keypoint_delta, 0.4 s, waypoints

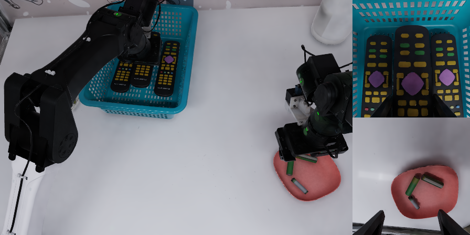R 248 631 248, 0 100 -1, 99 0 15, 72. L -106 657 545, 6 89 44, 99 0 -14, 50. Camera 724, -3 88 47, 100 3 0

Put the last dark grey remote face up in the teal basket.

R500501500496500500505500500 L500519501458502502541502489
